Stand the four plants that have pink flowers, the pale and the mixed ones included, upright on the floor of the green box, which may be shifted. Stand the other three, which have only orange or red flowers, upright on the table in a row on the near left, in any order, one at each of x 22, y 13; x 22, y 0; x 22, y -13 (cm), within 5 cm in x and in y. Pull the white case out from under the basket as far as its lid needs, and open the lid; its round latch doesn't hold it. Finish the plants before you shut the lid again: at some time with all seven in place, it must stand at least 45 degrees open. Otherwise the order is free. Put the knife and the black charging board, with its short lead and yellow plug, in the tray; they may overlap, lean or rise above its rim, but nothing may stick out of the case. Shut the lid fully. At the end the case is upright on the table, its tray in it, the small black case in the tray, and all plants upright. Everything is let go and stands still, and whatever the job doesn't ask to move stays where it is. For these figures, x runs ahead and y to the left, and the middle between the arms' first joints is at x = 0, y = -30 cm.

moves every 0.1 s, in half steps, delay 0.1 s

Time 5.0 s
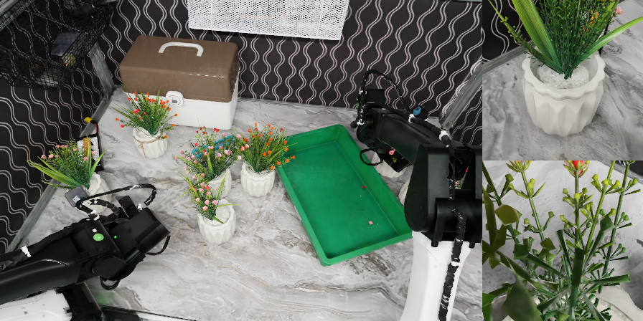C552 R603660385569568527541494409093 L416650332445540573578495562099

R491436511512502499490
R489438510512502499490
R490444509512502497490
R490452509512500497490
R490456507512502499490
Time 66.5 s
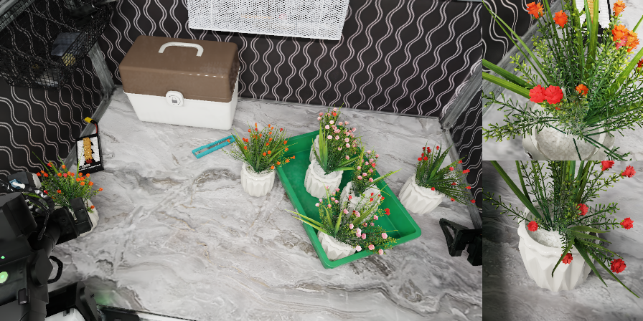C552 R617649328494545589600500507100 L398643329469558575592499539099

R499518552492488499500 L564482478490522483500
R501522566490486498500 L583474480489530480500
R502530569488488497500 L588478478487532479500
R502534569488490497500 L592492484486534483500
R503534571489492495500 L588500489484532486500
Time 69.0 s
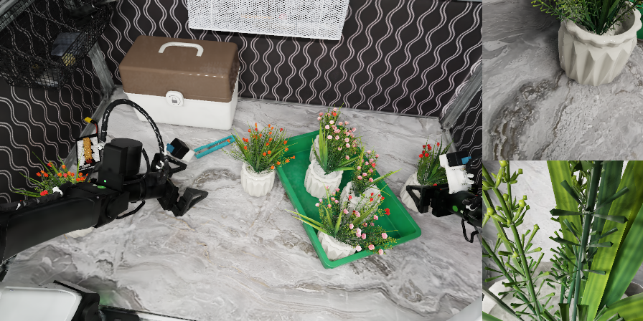C552 R613662359480555581597504522091 L470651355572551547557496418099

R501438507506500496490 L543480517512526492500
R501442507506500496490 L537480514510522493500
R499448508507500494490 L530482511510520493500
R499448506509500495490 L528484510507518494500
R499446508509500495490 L528486510507518494500
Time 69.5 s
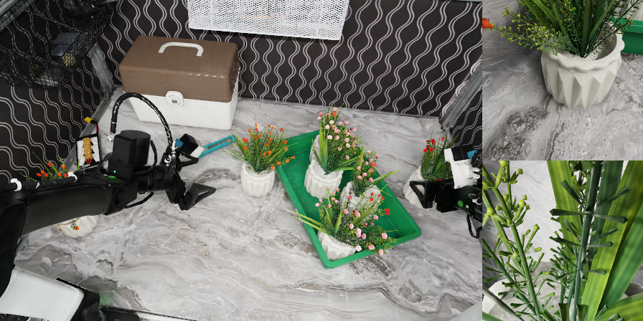C552 R613658359480556581598505521091 L475650357578548540547498412099

R500442509510500493490 L528488510504518495500
R500444509510500493490 L525488509504514495500
R502448510510500493490 L519488506504512495500
R500454509510500493490 L514490502503508497500
R500456509510500493490 L512492503503508497500
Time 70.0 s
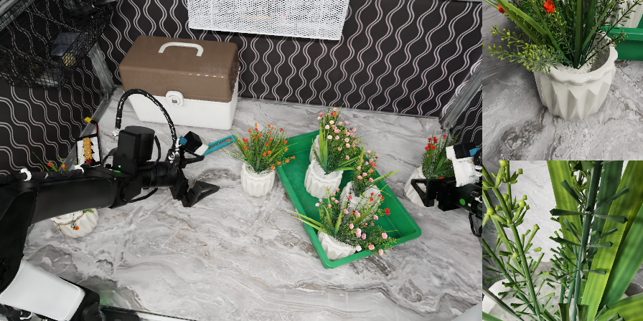C552 R613656359480556581598505521091 L478650358581546537542498409099

R500458509510500493490 L512490503503506497500
R500458509510500493490 L512490503503506497500
R500460509509500495490 L509492504
R503472508506500496490 L505494502
R503488503
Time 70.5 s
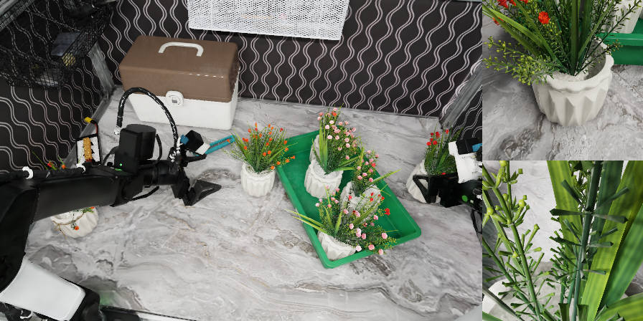C552 R613651360481553582598502522091 L479649359582545535540499408099

hold
R498506499
R498506499
R498506499
R498506499
R498506499
R498506499
R501506498
R501504498
R501506498
R501506498 L507504503498500504500
R501504498 L514508504498500505500
R501504498 L533520510493498512500
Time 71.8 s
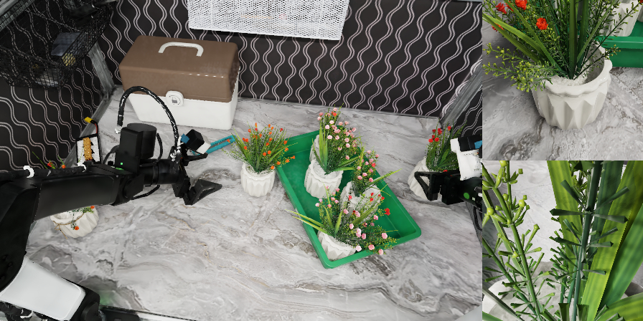C552 R613650361481553583598501522091 L480648359583544534539500408099

R501504498 L542534514488496521500
R501504498 L553546519484494526500
R501504498 L552552521483492529500
R501504498 L549556522482488531500
R501504498 L547558523482488531500
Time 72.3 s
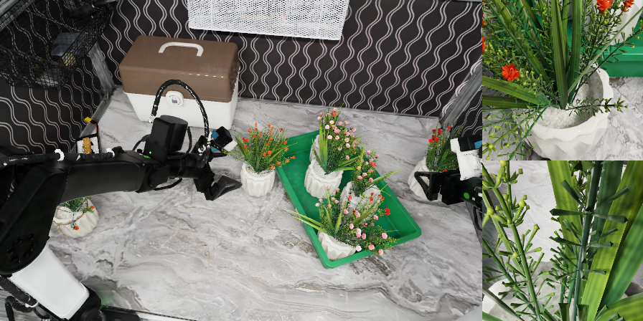C552 R613650361481553583598501522091 L493651362579553530535501406099

R500504500 L546558525484488526500
R498504499 L545560527487488520500
R498504499 L541558525489488515500
R500504500 L540552524491490511500
R501504498 L534540522494490508500
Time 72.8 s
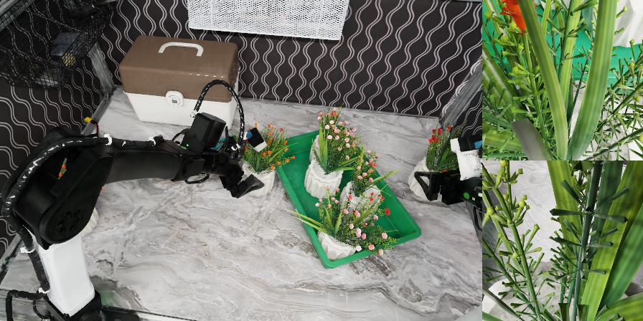C552 R613650361481553583598501522091 L506660367572563528536500407099

R500504500 L528532521496490505500
R498504499 L519526517496492505500
L513522515497492503500
L506514511499494502500
L499510506499494502500
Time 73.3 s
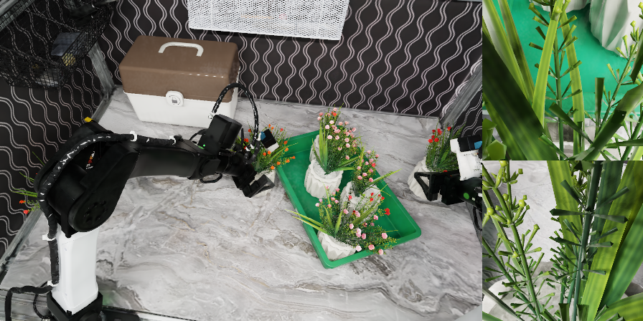C552 R613650361481553583598501522091 L512664370571565528538499407099

L498508505499494502460
L498508505499494502460
L496508505499494502460
L496508505499494502460
L496508505499496502460
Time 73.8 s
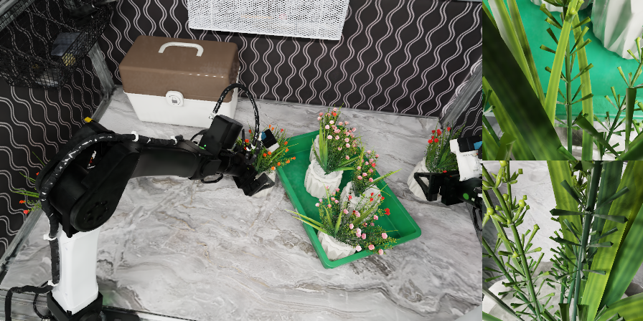C552 R613650360481553583598501522091 L512664370570565529538499408092

L493500501
L489492500
L480470496
L474448491
L467428485
L462406483
